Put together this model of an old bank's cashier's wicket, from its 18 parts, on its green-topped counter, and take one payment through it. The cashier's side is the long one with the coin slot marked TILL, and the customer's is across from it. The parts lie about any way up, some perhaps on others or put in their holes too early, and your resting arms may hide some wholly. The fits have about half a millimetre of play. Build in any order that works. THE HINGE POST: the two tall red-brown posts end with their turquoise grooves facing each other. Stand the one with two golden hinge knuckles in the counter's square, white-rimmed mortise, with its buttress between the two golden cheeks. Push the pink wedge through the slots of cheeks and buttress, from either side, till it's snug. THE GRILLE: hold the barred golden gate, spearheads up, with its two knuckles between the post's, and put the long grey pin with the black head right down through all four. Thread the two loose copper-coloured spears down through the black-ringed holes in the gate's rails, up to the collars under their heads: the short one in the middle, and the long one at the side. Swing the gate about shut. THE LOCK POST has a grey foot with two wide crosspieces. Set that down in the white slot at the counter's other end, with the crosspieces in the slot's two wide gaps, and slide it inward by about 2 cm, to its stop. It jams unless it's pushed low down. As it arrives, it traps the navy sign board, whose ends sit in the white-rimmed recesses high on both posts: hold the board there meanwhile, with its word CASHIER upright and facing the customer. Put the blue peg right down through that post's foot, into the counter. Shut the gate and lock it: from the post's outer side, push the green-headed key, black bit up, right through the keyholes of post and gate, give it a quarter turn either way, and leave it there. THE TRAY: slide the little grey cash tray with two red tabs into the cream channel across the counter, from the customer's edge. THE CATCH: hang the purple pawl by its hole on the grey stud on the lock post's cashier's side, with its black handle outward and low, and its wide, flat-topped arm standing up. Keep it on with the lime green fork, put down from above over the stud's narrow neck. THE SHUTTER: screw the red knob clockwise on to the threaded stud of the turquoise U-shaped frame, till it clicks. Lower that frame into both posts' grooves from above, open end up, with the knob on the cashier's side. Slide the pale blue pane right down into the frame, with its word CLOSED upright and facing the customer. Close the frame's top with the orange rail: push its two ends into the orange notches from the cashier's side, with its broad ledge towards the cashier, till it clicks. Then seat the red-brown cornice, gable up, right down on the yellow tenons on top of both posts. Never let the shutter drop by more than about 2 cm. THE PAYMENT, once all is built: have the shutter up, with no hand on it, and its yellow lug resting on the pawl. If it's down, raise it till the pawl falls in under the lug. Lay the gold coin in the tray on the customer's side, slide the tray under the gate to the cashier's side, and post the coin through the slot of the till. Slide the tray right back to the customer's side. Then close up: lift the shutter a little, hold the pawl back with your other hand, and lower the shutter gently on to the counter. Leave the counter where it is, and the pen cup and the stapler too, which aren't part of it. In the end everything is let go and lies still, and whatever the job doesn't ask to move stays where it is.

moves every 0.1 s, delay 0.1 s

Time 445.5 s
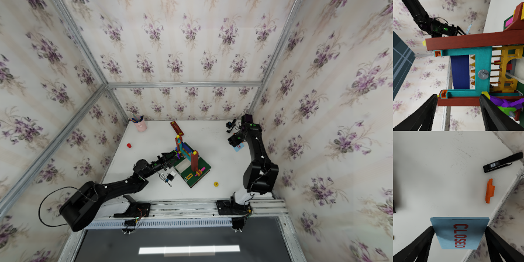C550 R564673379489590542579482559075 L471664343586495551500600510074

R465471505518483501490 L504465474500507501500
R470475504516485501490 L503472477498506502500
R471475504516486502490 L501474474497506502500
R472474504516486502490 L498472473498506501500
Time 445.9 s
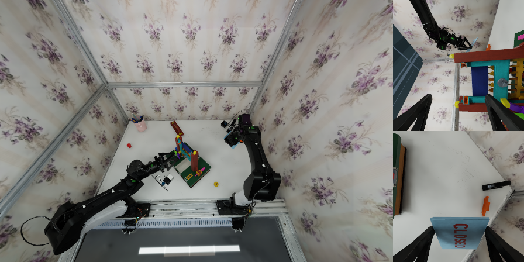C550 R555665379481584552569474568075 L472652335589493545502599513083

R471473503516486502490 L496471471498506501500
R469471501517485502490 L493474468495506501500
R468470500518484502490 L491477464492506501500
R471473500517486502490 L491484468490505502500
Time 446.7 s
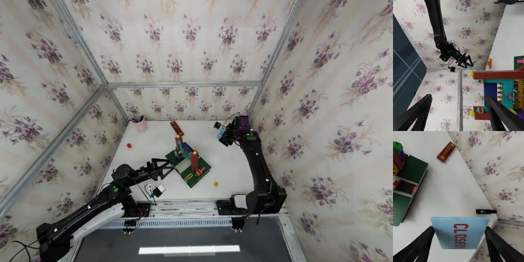C550 R539652375463568563549457575075 L472641318594496534502600507083

R461462492523479502490 L498486503500497497500
R462464490523479503490 L497482500501498496500
R462465488523479503490 L497482499501499496500
R462465486523479503490 L498483499501500496500
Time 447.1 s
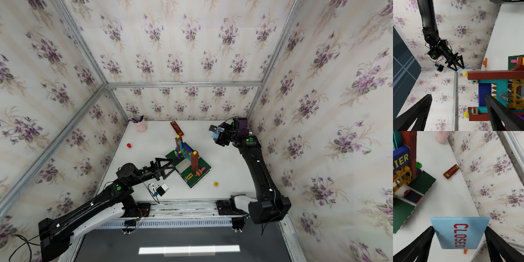C550 R528643371449556566535444575075 L473642319593499536500600504083

R462465485523479503490 L498485499501500496500
R463465483523479503490 L498491499
R464467482523479503490 L499495500
R465468480523479503490 L499497500
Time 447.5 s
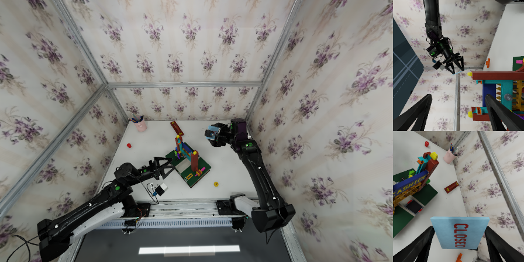C550 R517634364434542562519430569075 L472639319593496536502600505083

R466470478523479503490 L500498500
R467470477523479504490
R468473475523479504490
R469474474524478504490
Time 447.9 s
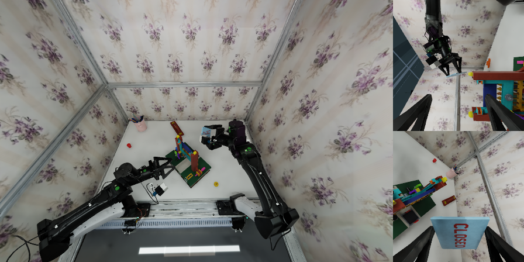C550 R509629358423533555509420560075 L472639319593496536503600505083

R470477472523478504490
R471478470523478504490
R472481468523478505490
R474483467523478505490
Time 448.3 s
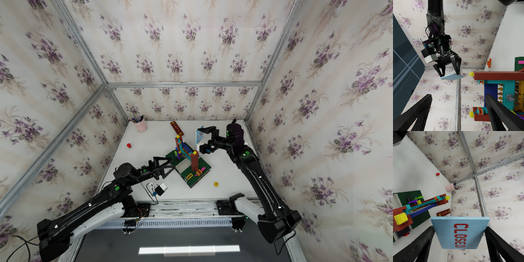C550 R499625348411522540498410545075 L472638318593495536503600505083

R476486466523478505490
R476488465523478505490
R478493463522478505490
R479497461521477506490
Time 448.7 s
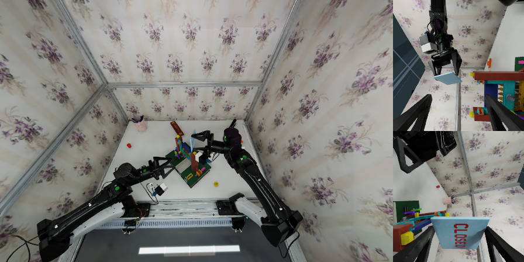C550 R492625338404514523493404528075 L472638318593495536503600505083

R482502460521477506490
R483505459520477507490
R486508458519477507490
R489508461517479507490
